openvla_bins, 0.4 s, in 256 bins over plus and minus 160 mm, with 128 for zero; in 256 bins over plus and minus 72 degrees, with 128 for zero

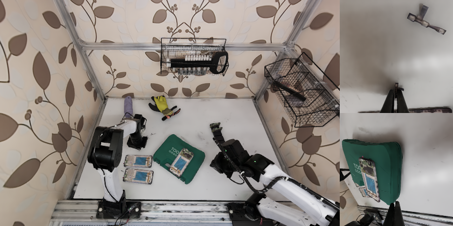R 206 252 797, -44 29 85, 68 73 11, 0. L -179 208 978, 1 64 77, 98 13 -11, 4. Camera 899, -1 -63 -77

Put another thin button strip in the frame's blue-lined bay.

128 128 128 128 128 128 0 128 110 105 128 128 128 1
